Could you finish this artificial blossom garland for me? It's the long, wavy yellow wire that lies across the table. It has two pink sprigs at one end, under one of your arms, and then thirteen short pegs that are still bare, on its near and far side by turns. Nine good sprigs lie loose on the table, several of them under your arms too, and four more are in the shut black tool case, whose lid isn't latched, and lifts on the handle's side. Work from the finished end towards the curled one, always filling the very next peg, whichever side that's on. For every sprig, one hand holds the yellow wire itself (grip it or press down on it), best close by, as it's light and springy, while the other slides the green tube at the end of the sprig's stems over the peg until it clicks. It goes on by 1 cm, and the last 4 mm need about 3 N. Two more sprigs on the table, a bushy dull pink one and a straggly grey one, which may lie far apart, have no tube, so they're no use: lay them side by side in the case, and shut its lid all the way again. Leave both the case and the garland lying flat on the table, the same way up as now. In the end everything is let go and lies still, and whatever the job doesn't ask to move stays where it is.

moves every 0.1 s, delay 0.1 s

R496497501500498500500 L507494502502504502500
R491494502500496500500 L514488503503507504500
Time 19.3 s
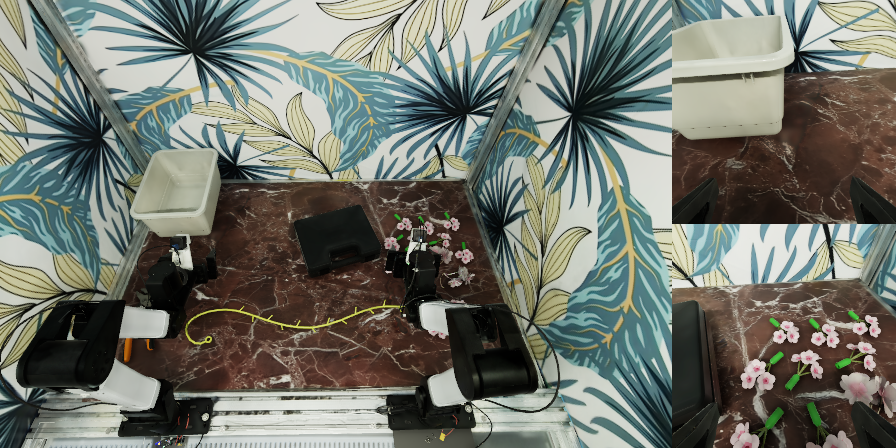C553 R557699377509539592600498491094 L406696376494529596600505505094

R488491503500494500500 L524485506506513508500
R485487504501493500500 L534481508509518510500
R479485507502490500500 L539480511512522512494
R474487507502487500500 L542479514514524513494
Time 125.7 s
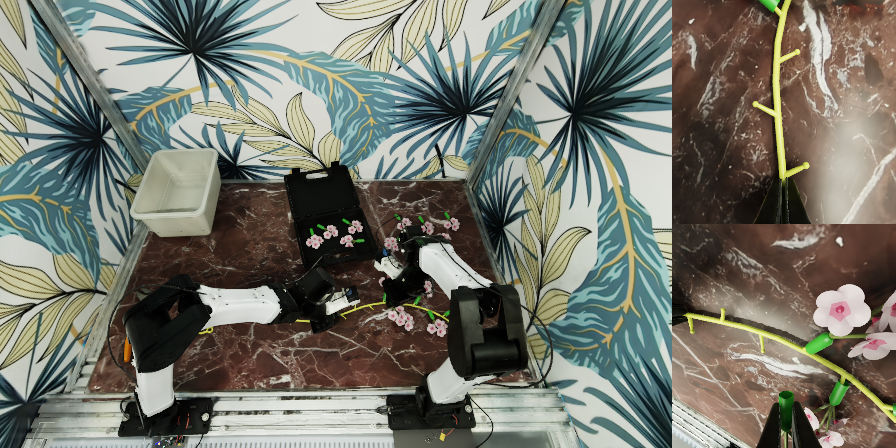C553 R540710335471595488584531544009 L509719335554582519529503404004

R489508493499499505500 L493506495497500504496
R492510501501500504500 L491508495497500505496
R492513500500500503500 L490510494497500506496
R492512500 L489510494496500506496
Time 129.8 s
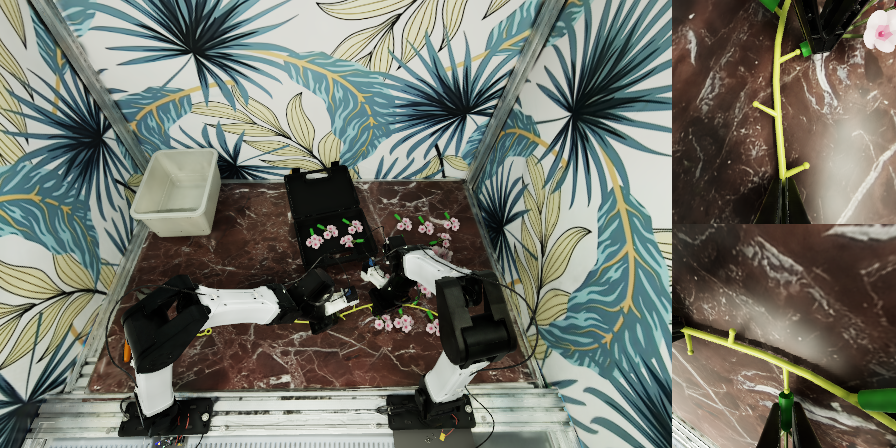C553 R532718334468593485582536545009 L509719335554582519530503405004

L479524487493500511496
R499500502501500501500 L479524487493500511496
R498499505502500501500 L479524487493500511496
R497499508503500501500 L479524487493500511496
R498499507 L479524487493500511496
R499499505 L479524487493500511496
R499498504 L479524487493500511496
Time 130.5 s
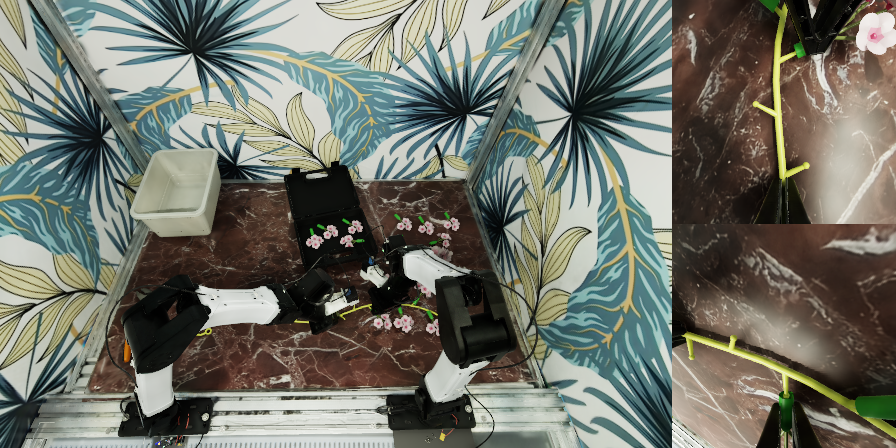C553 R532718335467593486581536546009 L509719335554582519530503405004

R499498503 L479524487493500511496
R499498503 L479524487493500511496
R499498503 L479524487493500511496
R499498502 L479524487493500511496
R499499502 L479524487493500512496
R500499502 L479524487493500511496
R500499502 L479524487493500511496
R500499502 L479524487493500511496
R500499502 L479524487493500512496
L479524487493500511496
L479524487494501511496
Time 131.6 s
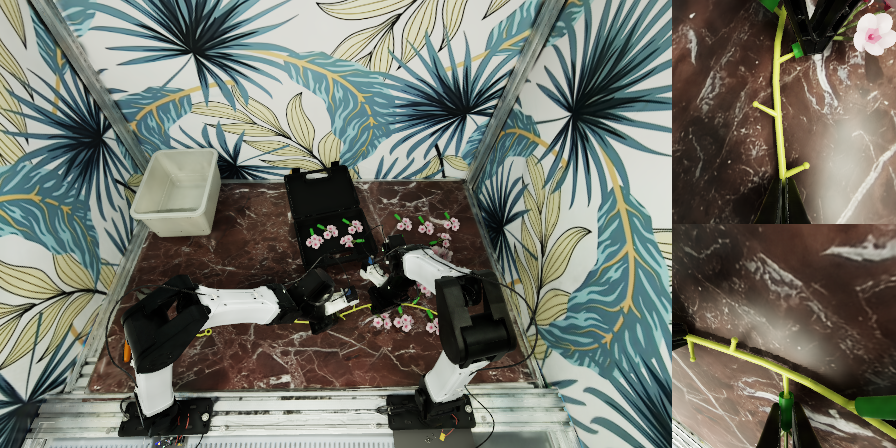C553 R531718336467593486581536546009 L509719335554582519531502405004

L479524487494501512496
L479524487494501512496
L479524487494501511496
L479524487494501512496
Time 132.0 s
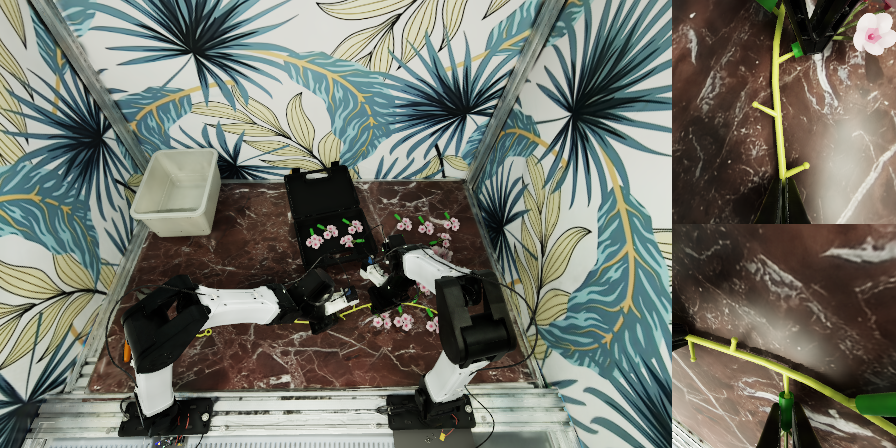C553 R531718336467593486581536546009 L509719335554582519531502405004

R497500505 L479524487494501512496
R494500510 L479524487494501512496
R491499519504500502500 L482523482492503510496
R488497526508500504500 L485523477492506510496
R487496529511500505500 L486523474491507509496
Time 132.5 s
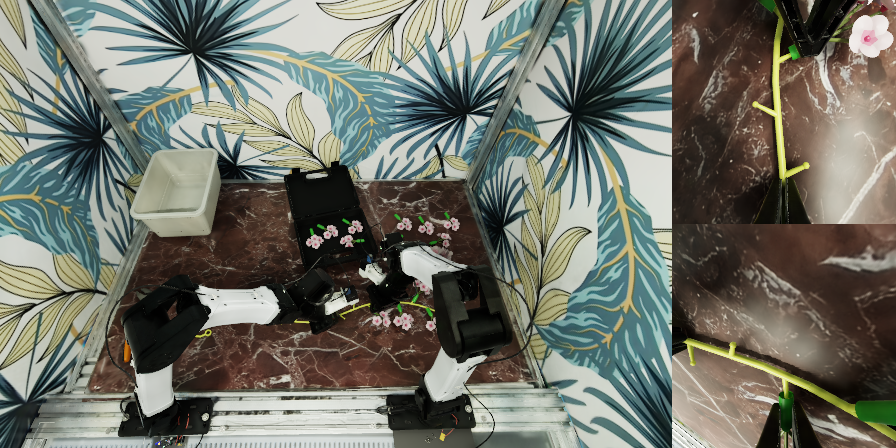C553 R531718337468593484582536545009 L509719335554582520532502405004

R488495527511500505500 L487522474491507509496
R487494529512499506500 L488522471490509508496
R486493531513499506500 L489522469490510508496
R485492534514499507500 L490521467490511508496
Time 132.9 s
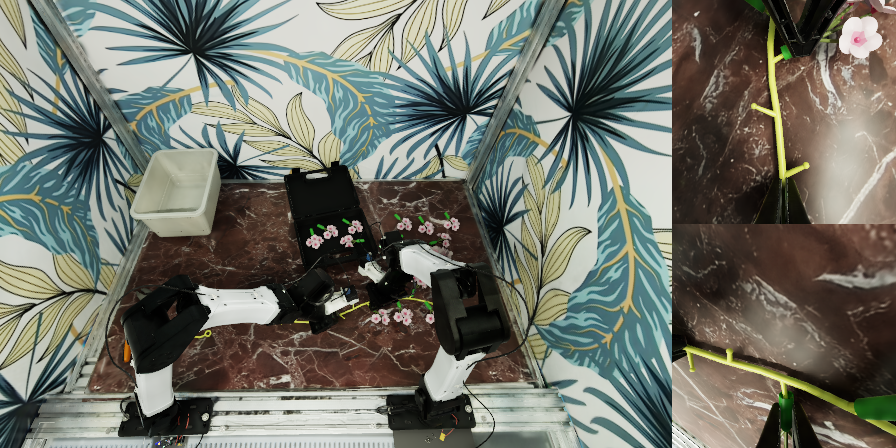C553 R530718339468593485582536545009 L509719335553582520532502405004

R484491535515499507500 L491521465489512507496
R483491537516499508500 L492521463489513507496
R482490539517499508500 L493521462489514507496
R481490541518499508500 L494520460488514506496
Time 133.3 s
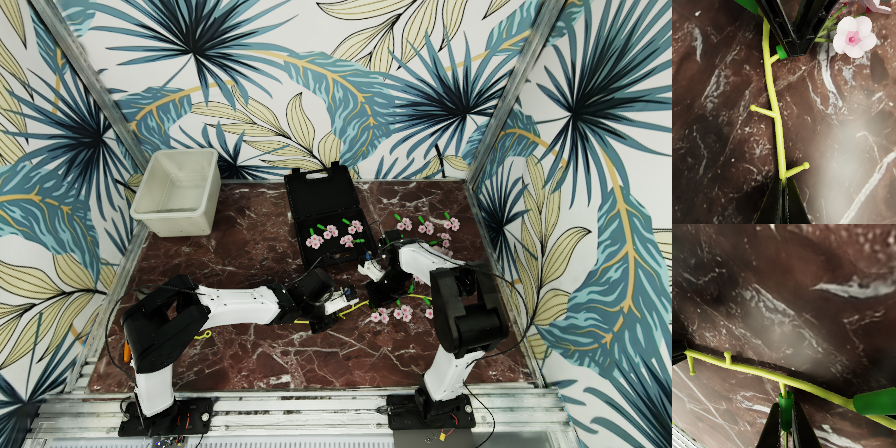C553 R530718339467593485582536545009 L509719336553582520532503405004

R481489540518499508500 L494520460488515506496
R481489539518499508500 L494520460488515506496
R481489539518499509500 L494520460488515506496
R481489539518499509500 L494520460488515506496
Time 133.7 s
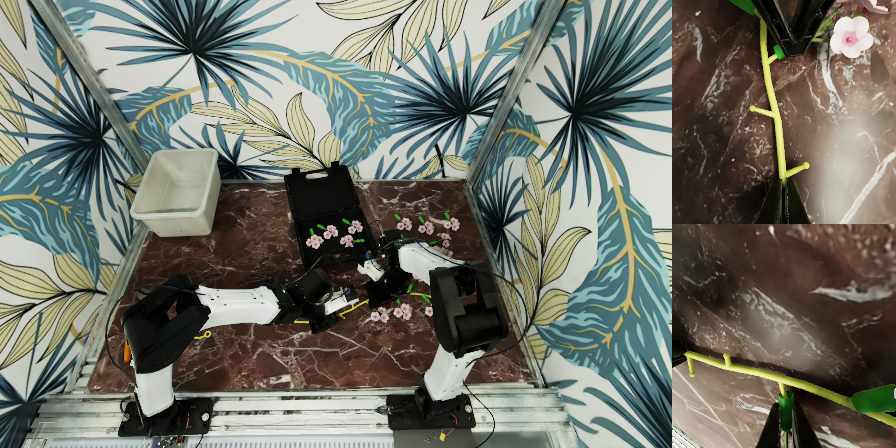C553 R530718340468594486582535546010 L509719336553582520532503405004

R482489539518499509500 L494520460488515506496
R481489539518499509500 L494520460488515506496
R482489539518499509500 L494520460488515506496
R482489539518499509500 L494520460488515506496
R482489538518499509500 L494520460488515506496
R482489538517499509500 L494520460488515506496
R480492539513499506500 L495520458488515506496
R478494541508500502500 L496520457488516506496
R479494539508500503500 L496520457488516506496
R482493536511500504500 L496520456487516505496
R484491534520500510500 L497520455487517505496
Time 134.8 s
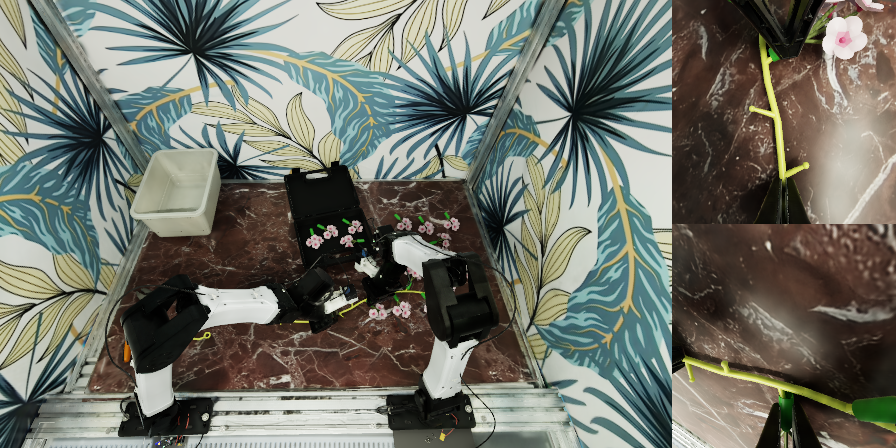C553 R529718341472594480583534544009 L508719336553582521534503406004

R485489533526500514500 L497520455487517505496
R486487532531499518500 L497520455487517505496
R487485531534499520500 L497520454487517505496
R487485531529498517500 L497520455487517505496
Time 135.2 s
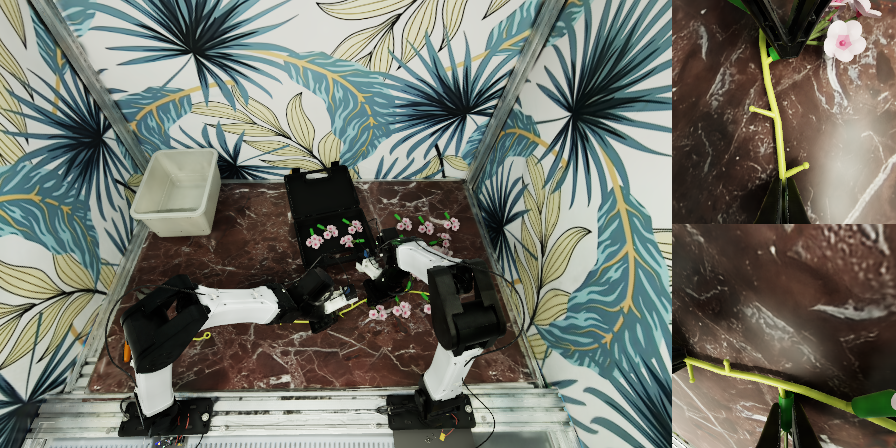C553 R529719341465593491581535548009 L508719336553582521534503406004

R486485531524497513500 L497520455487517505496
R484487533514498507500 L497520455487517505496
R483489534508499503500 L497520455487517505496
R483491536502500499500 L497520455487517505496
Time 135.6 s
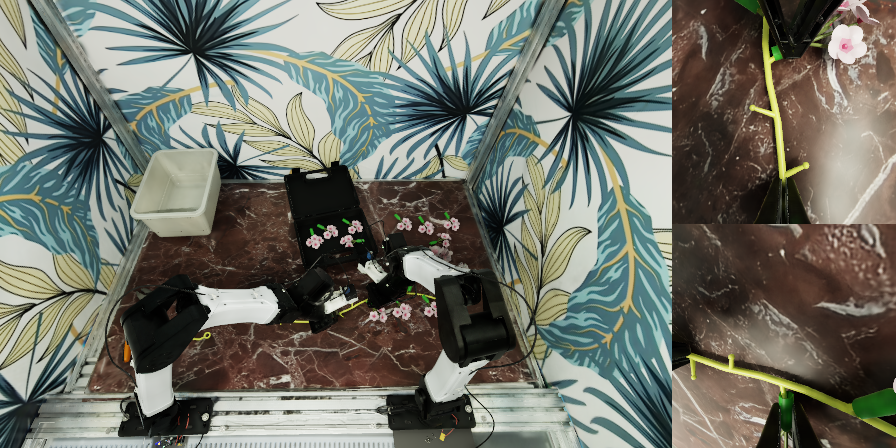C553 R529719341463593493580536549009 L508719336553582521534503406004

R482493535499501497500 L497520455487517505496
R483493533503501499500 L497520455487517505496
R484493532509501503500 L498520454487517505496
R485491531518501509500 L498520453487518505496
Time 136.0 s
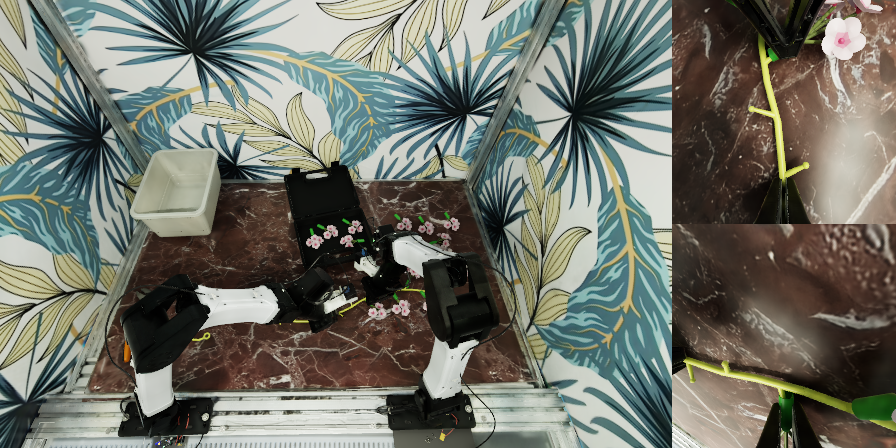C553 R529719342471594482582535545009 L508719337552582522534503406004

R486489530525500514500 L498520453487518505496
R488487529530500517500 L498520453487518505496
R489485528533499519500 L498520453487518505496
R488485528527498516500 L498520453487518505496
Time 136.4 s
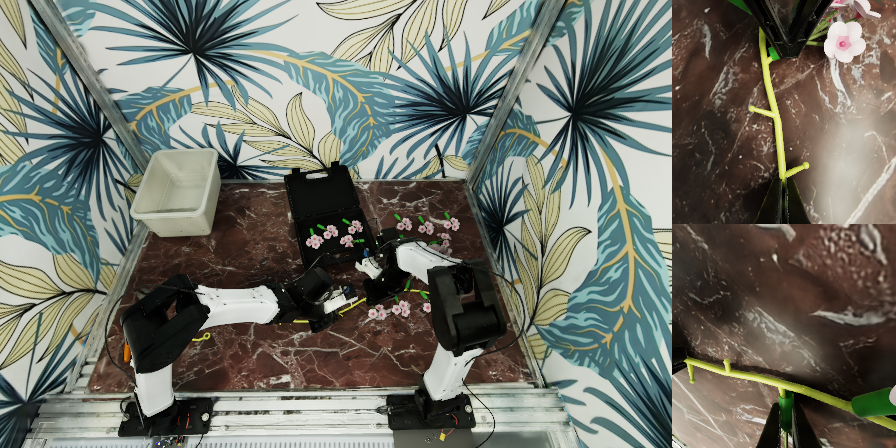C553 R529719342466594490581534547009 L508719337552582522534503406004

R486485529522497513500 L498520453487518505496
R486485531518497510500 L498520454487517505496
R486485531518498509500 L498520454487517505496
R486485531518498509500 L498520454487517505496
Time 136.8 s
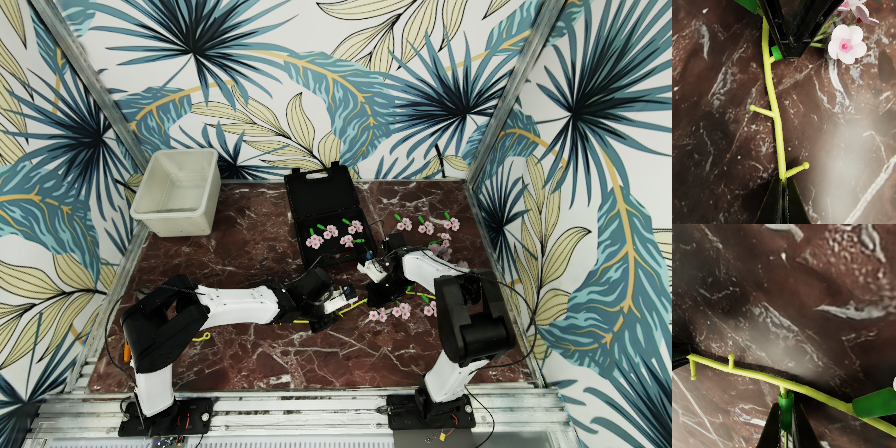C553 R529719341462592495579535550009 L508719336552582522534503406004

R487485531517499509500 L498520454487517505496
R487485531517499509500 L498520454487517505496
R487485531517499509500 L498520454487517505496
R489487524513499507500 L496520458487516506496
R492489517509499505500 L494521461488514506496
R496492506502500502500 L490522467490511507496
R501494494495500498500 L487523473491508509496
R504497487491501496500 L484523478492506510496
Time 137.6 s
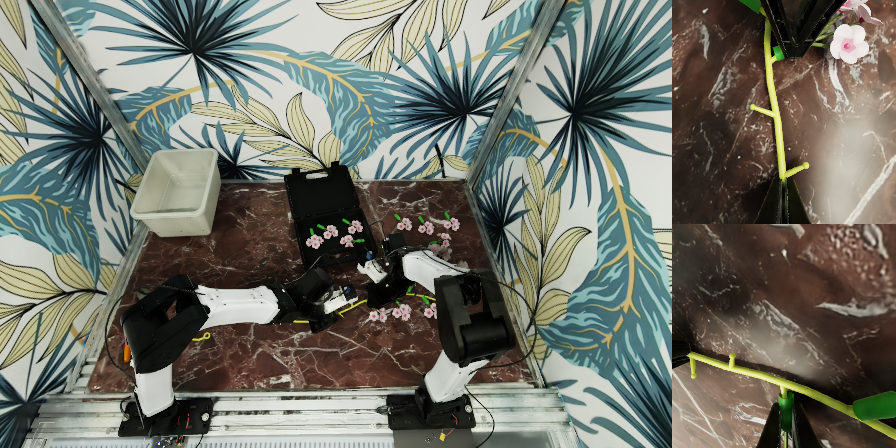C553 R529719340463592493579536549009 L508719336553582522534503406004

R506499483488501494500 L481525484493503511496
R504500487491501495512 L480525486493503511496
R504499491494500496512 L480525486493503511496
R504500492496500497508 L480524487494503511496
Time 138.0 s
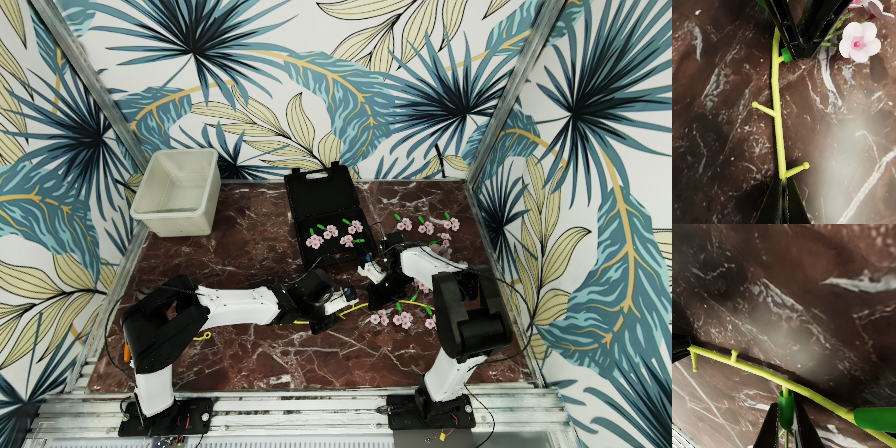C553 R530717339465593487581536547020 L508719335553582521533502406004

R504503490496500497500 L480524487494503511496
R504504489496500497500 L480524487494503511496
R504504490496500497500 L480524487494503511496
R508493493497500498500 L480524487494503511496
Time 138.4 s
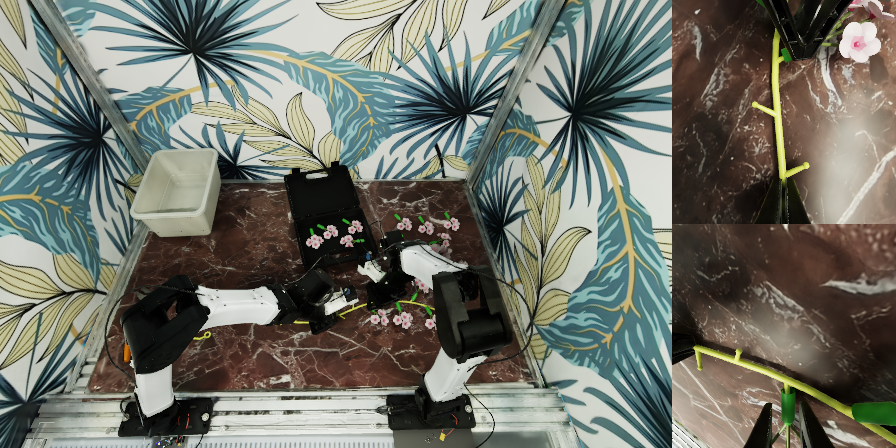C553 R530717338466593486581536546020 L508719335553582520533502406004

R511482496497500498500 L480524487494503511496
R514467506499496497500 L490511492497503506514
R516454516503492497500 L500497497499503501511
R519461525505484495500 L504494499499503501513
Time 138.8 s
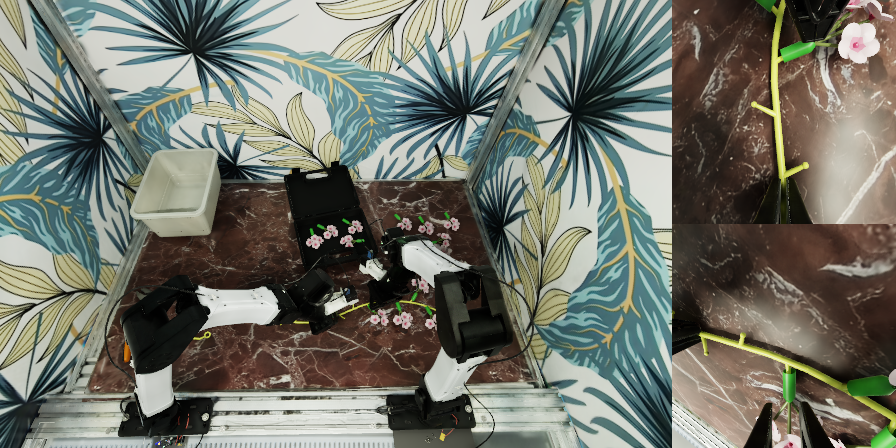C553 R532710341468594484581535547020 L509719334553582519532501405014

R521475525504479493500 L506492502500502502505
R523492524502474492500 L505484502
R524503525501473491500 L506476503
R525504527502472491500 L507468505502502498500
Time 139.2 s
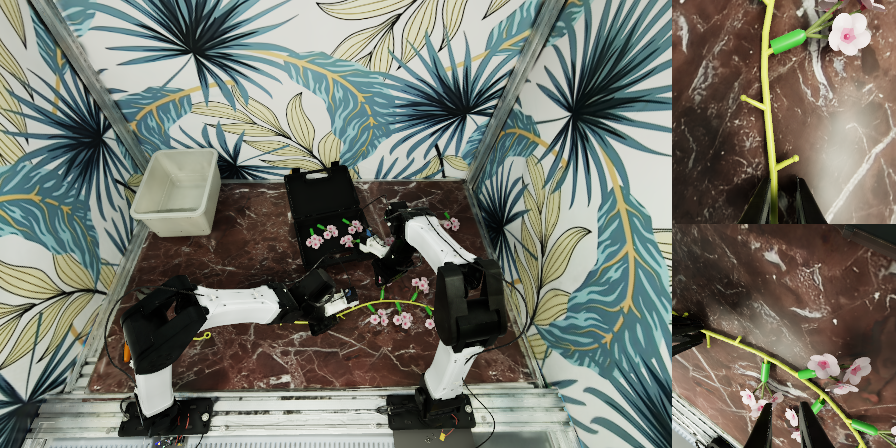C553 R537703352477596485571527565020 L507719333549585516531500405019

R525502530504471492500 L508460506503502496500
R524500532506471493500 L501457505504503494510
R525501532506471493500 L494457505505505493510
R523502530505473494500 L481468501504507494525
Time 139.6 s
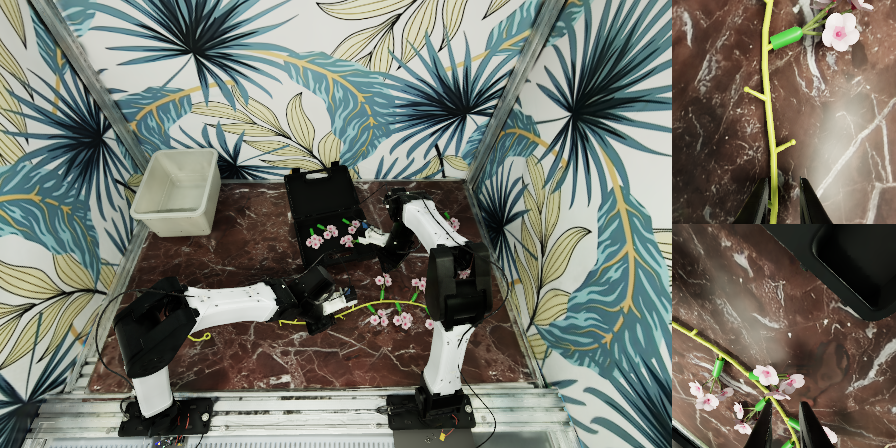C553 R542703364487598488553517583020 L505713332549586516531500405028

R522502528505474495500 L469482498503509495520
R519503522503478496500 L469493496502509497511
R519503524504477496500 L478502497502510496508
R520503529505476496500 L489507499503510494508
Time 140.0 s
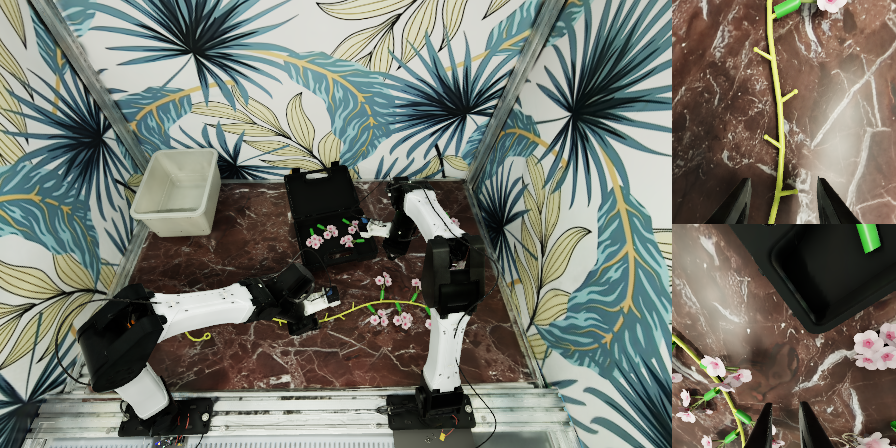C553 R547703373493599492536510593020 L494712330548587514528500404049

R522503534507474496500 L499502502504508493500
R523503535507473497500 L508492506505506492500
R523504535507472497500 L517482510506505490500
R522504537507471498500 L517481510506504490500
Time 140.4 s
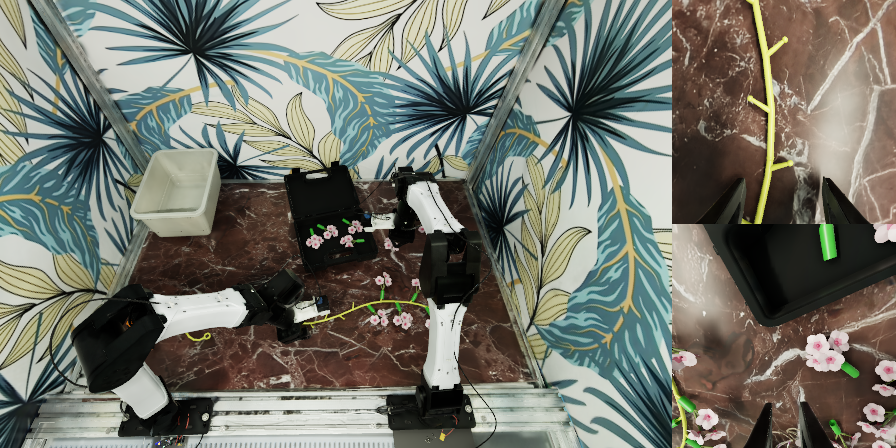C553 R552703384497600499514501599020 L488718327547588510524499403055

R520509534506472499500 L515482509505504491500
R517513528505475499500 L514483509504503492500
R515515521504479499500 L512484508504503493500
R510513515503484500500 L510487507503502495500
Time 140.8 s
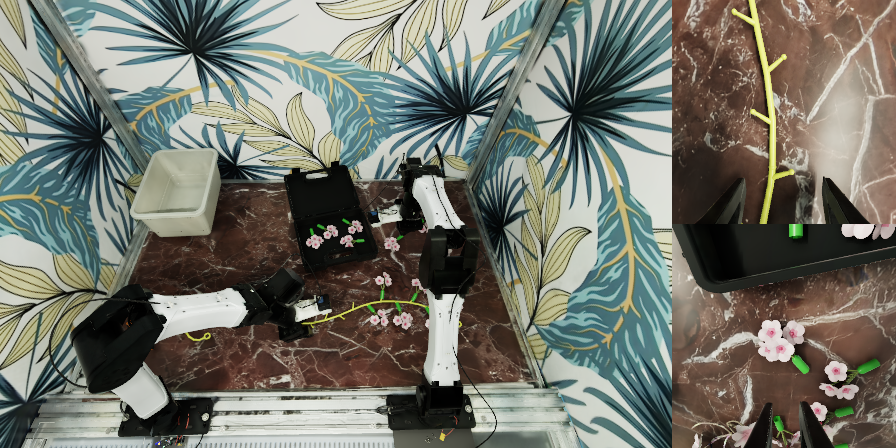C553 R557704396497600506490494599020 L490716328550586511521500402055

R507512515503488501500 L508489506503501496500
R506511514503490501500 L506493505502500497500
R506512513503492502500 L503496503
R505513511502493502500
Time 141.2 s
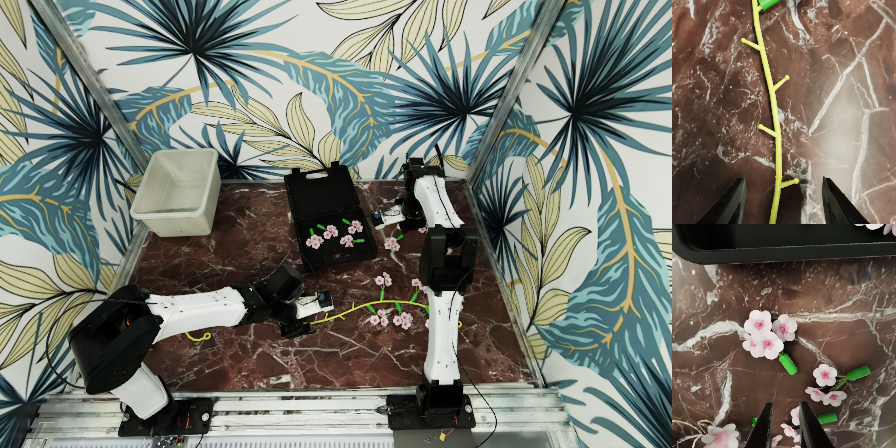C553 R559707399497600508478492597020 L492714329554583512520502402055

R505512511502494502500
R505512511502494502500
R505512511502494502500
R505511509502495502500
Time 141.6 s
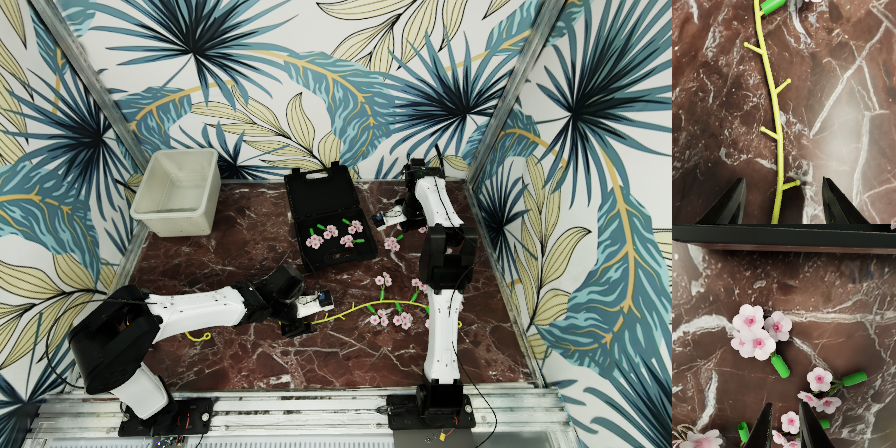C553 R560709402496599509472490595020 L493713330555583513520502402055

R504508508502497501500
R503506505
R502506504
R502506503
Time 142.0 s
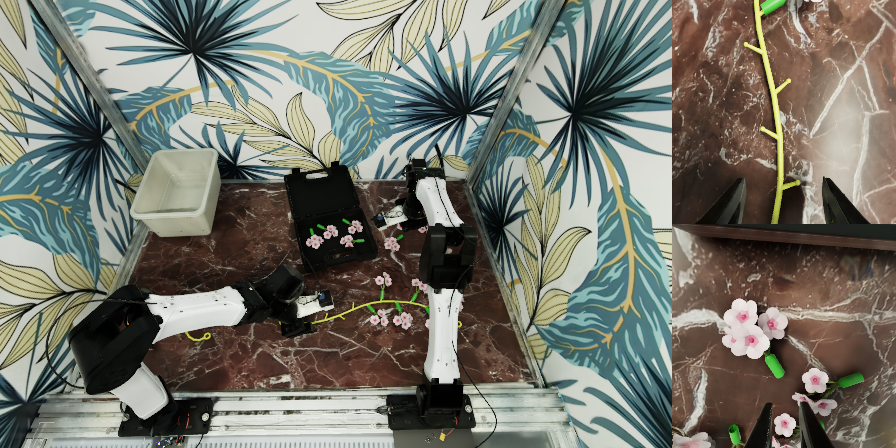C553 R560710403495599510470489595020 L493713330555583513520502402055

R502506502
R502506501
R502506501
R501504500
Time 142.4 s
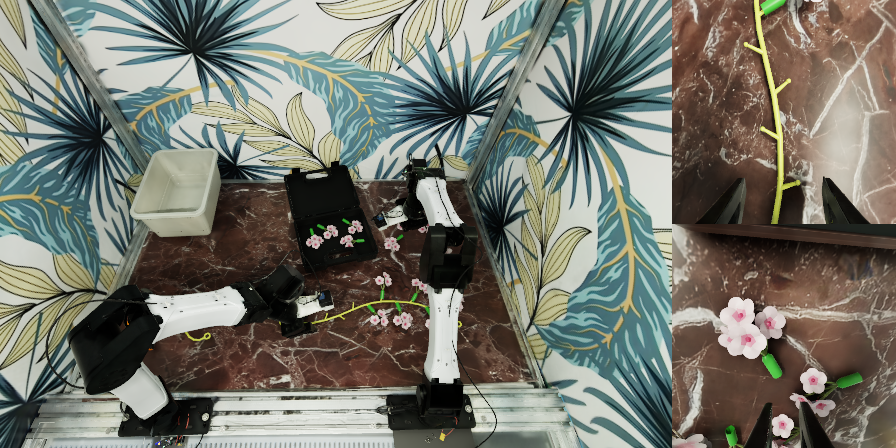C553 R561711404495599511470488595020 L493713330555583513520502402055

R500502499
hold
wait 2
R494505494500500500506 L504503502500497501500
R490509489500500500506 L508504503500494501500
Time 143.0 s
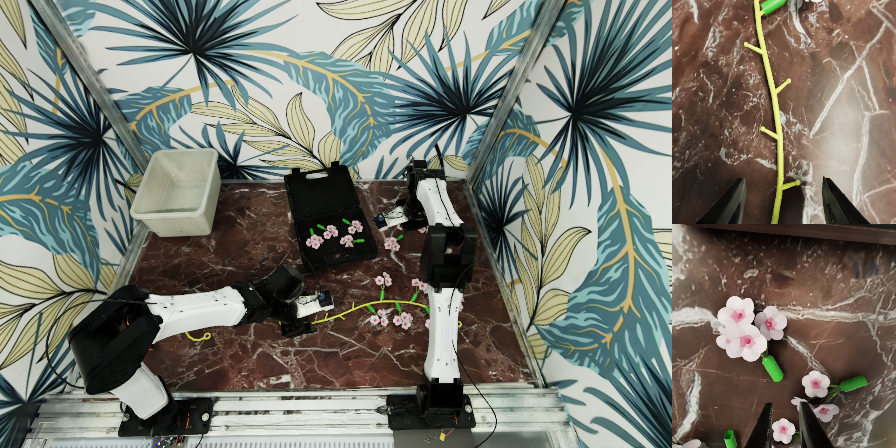C553 R561713404494599510470489595022 L493713330554583513521502402055

R490507489 L508505503500494501500
R493496498504501500500 L511508503500492501500
R493494504506501500500 L512513503499492502500
R494496504505501500500 L512514504499492502500
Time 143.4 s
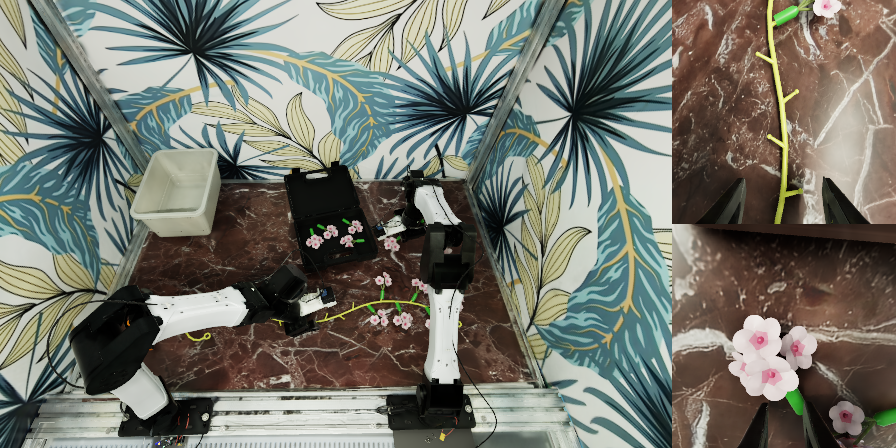C553 R560719400494600507469492595026 L495712331554582516527502404055

R495497502503501500500 L509515504500494501500
R496494503503501500500 L505515504500495501500
R496495502 L504516502500497501500
R496498502 L503519500500497502500
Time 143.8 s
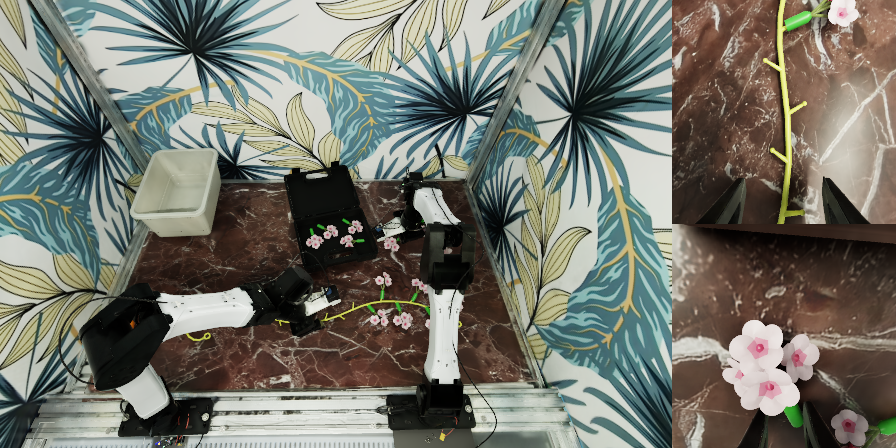C553 R560721400494600507470491595026 L497714333553582520533502405055

R496500502 L503521499
R496500502 L502519498
R496500502 L500517498
R496500502 L499515497
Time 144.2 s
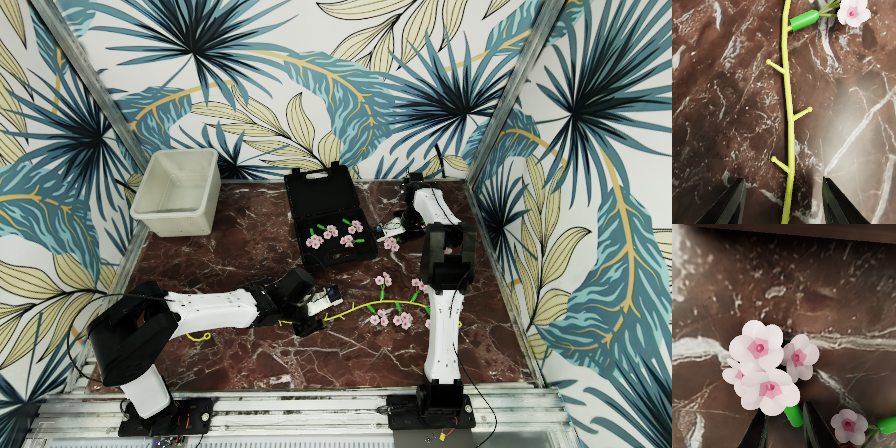C553 R560721400494599508470490595026 L498716333553582521534502406055

R496500502 L498514497
R496500502 L498514496
R496500502 L498514496
R496500502 L497513496
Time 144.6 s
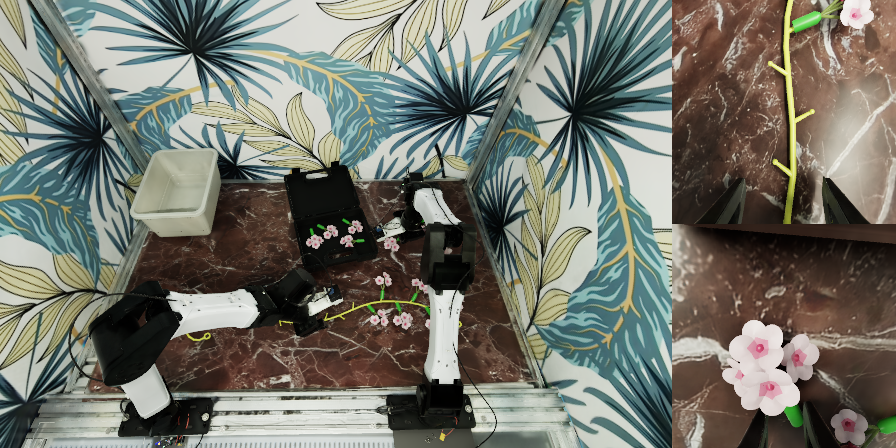C553 R560721400494599508470490595026 L499717333553582521534502406055

R496500502 L497510497
R496500502 L497506498
R496500502 L498503499
R496500502 L499501499
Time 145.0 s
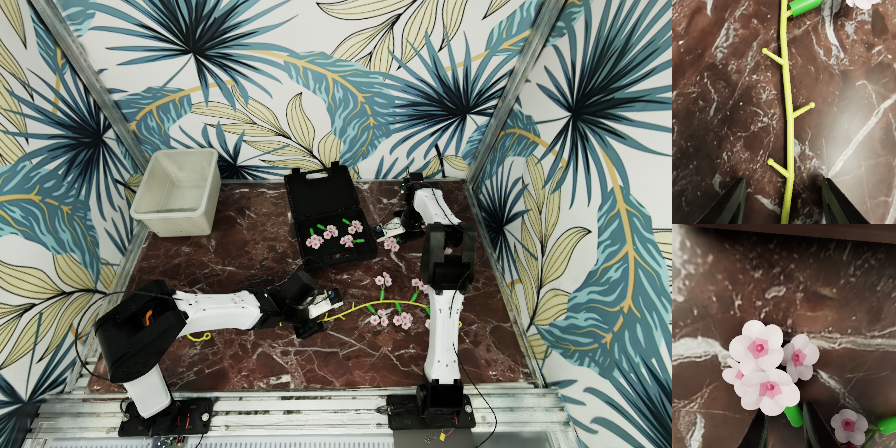C553 R560721400494599508470490595026 L498719333551583521534502406055

R496500502
R496500502
R495500501
R494500500
R494500500
R494500500
R494500500
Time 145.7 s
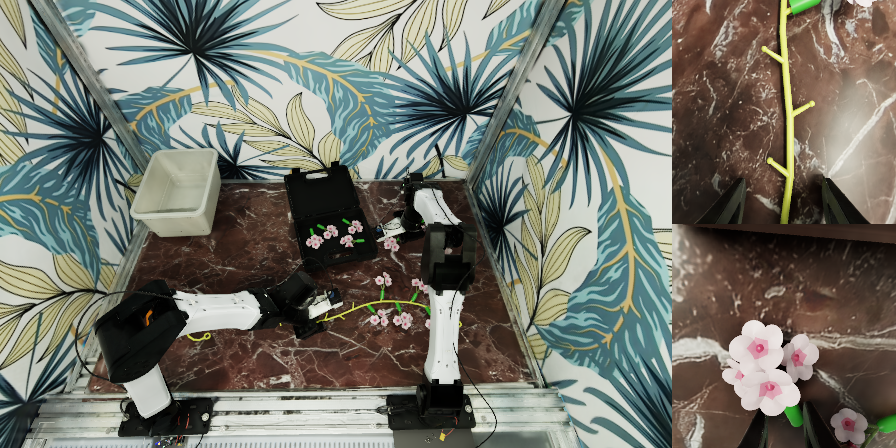C553 R560721400494599509470490595026 L498719333551583521534502406055

R494500500
R494500500
R494500500
R494500500
R494500500
R494500500501500500481
R494500500501500500481
R494499501501500500491
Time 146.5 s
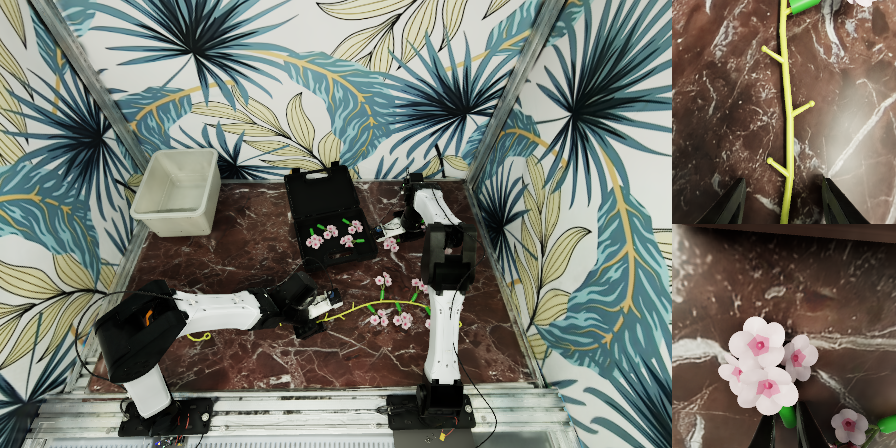C553 R560721400494599509470490595009 L498719333551583521534502406055

R495499501
R495499500
R497499499
R499487498 L500501499500500500485
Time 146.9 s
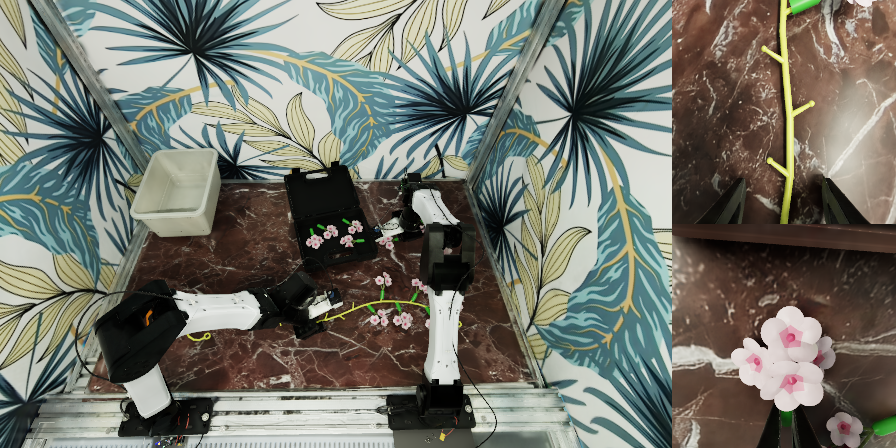C553 R559721400495599510470488595009 L498719333551583521534502406055

R499474498 L500501498500500500485
R496460495499505501500 L500501499500500500477
R494448493498510501500 L501500500500500499485
R495448491498511501500 L500500500500500499491
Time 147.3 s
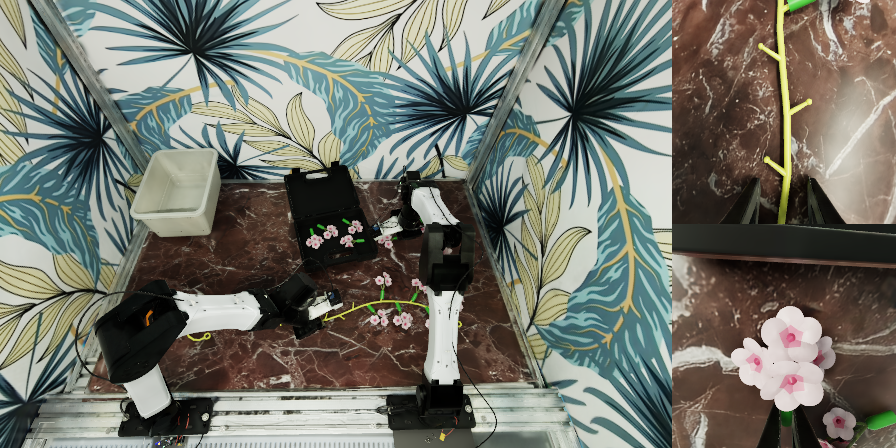C553 R557716399494599508473490596009 L498719332551583521534502406027

R493454485497516502500 L500500500500500500491
R491463479496521503500 L500500500500500500491
R489472476495525504500 L498500499500508500491
R487480474494527505500 L495500498500516500495
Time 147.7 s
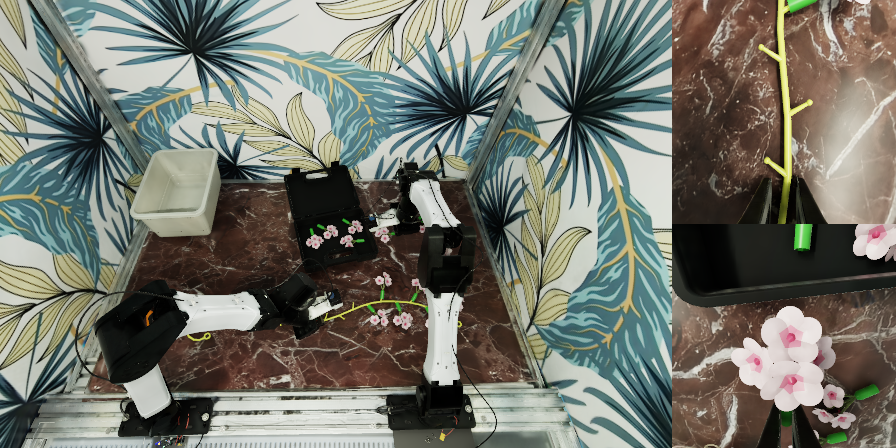C553 R554709396493600506486493599009 L498719332551583521534503406017

R486485475494528506500 L496500498499515500500
R487486477495529506500 L497500499499510500500
R486485479497529507500 L499502498499506501500
R486484482499529507500 L500504498499504501500
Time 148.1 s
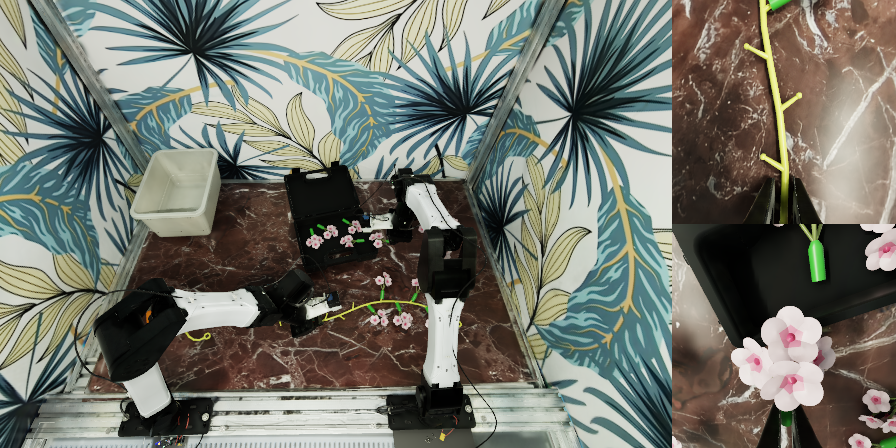C553 R548709385489599499515503599009 L497719331554583515523503403014

R485483484500529507500 L499503499499503501500
R484483486501529508500 L499503499498503501500
R484484487501529508500 L499503499498502501485
R484485487502529509500 L499503499498502501485
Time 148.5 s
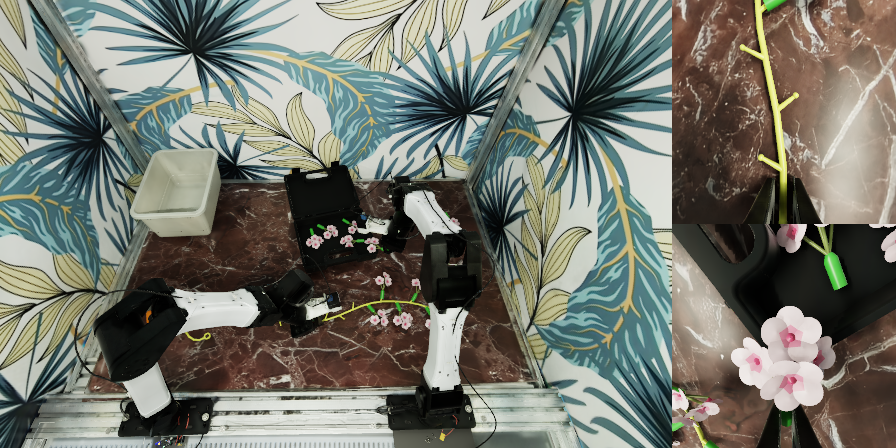C553 R543708377483598498540509591009 L498719331554583515522503402004

R483485489503529509500 L499504500
R483485489503529509500 L499504500
R482485491504529509500 L495506498498501503500
R482485492505529509500 L491509495497500505496
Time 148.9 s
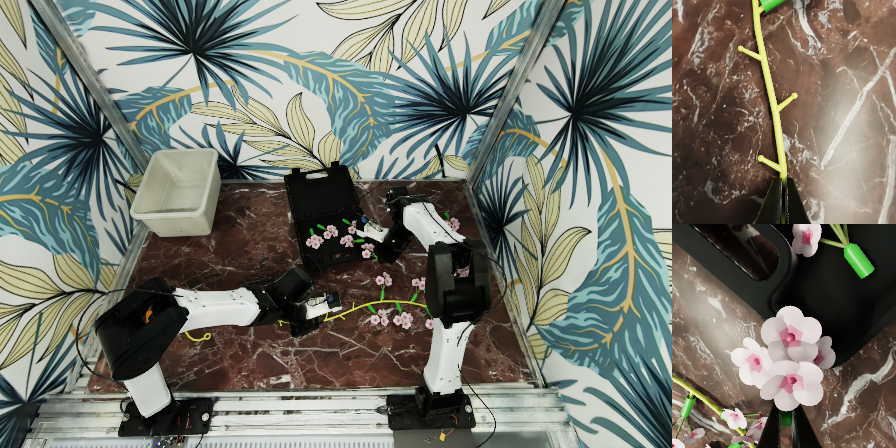C553 R537708369476597501562514577009 L498719331555583513521502402004

R482486492506529510500 L485516492496499508496
R482486494506529510500 L480522489495499511496
R483486495507530510500 L480522489495499511496
R482485497508530510500 L480521490495499510496
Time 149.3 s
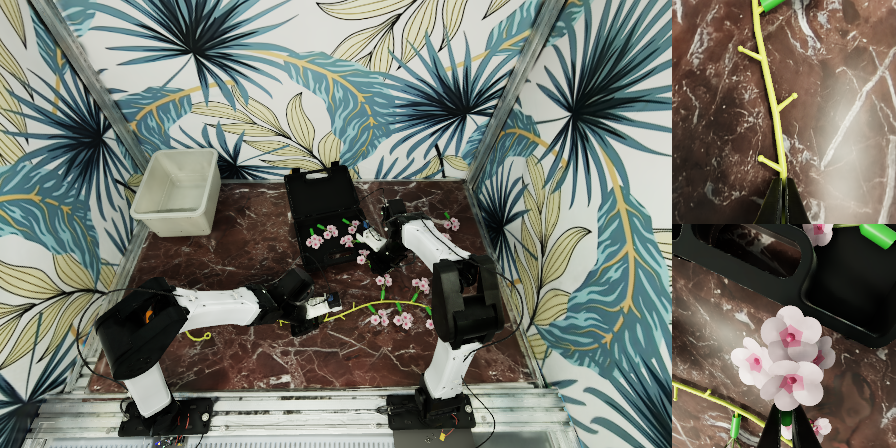C553 R531708361471595508579519558009 L498719331555583513520502402004

R482486496509530509500 L481521490495499510496
R482485498510530509500 L481521490495499510496
R484488499510530509500 L481521490495499510496
R486491501511531508500 L481521490495499510496
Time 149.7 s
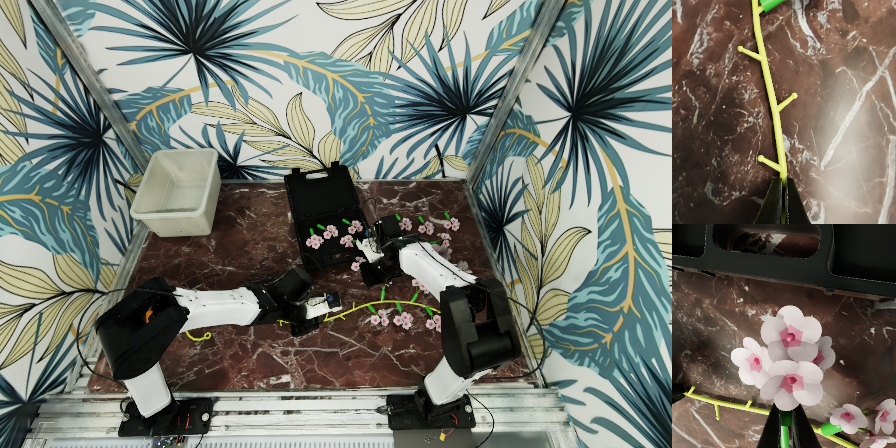C553 R525708353467593517588524540009 L498719331555583513520502402004

R487497502512531507500 L481521490495499510496
R487500504512531506500 L481521490495499510496
R493496511512525505500 L481521490495499510496
R497497518511519504500 L481521490495499510496
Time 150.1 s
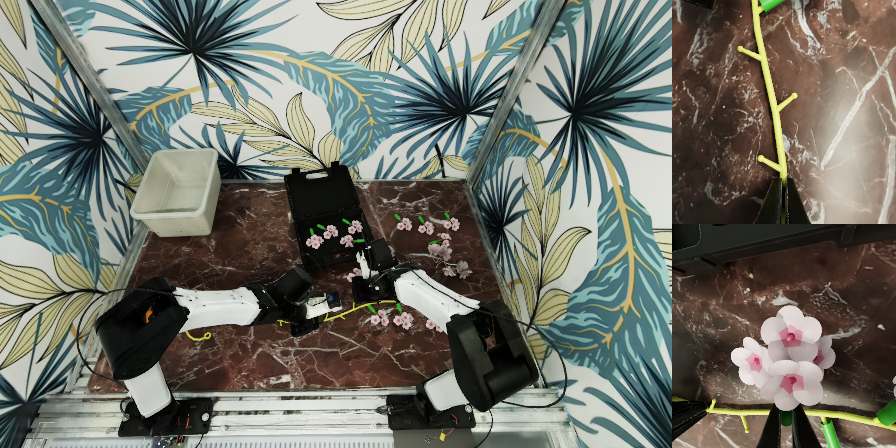C553 R518712345468591528595528516009 L498719331555583513520502402004

R500497521511515503500 L481521490495499510496
R500499518511511502500 L481521490495499510496
R499500515509508502500 L481521490495499510496
R500498516509507501500 L481521490495499510496
